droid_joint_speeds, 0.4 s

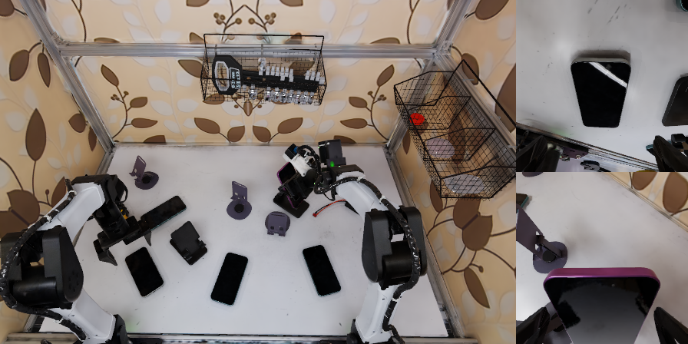R joints 8 108 80 -24 -29 -30, 463 -148 134, 46 59 -67, 77 -64 -3, 93. L joints 6 96 70 -78 7 -28, 238 313 88, -21 -14 -97, 60 -80 -1, 92. Camera -121 -51 883, 63 1 -77, 1 -100 0

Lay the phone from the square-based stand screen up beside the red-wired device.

[0.00, 0.00, -0.01, 0.01, -0.01, 0.00, 0.00, 0.00, 0.00, 0.00, 0.00, 0.00, 0.00, 0.00]
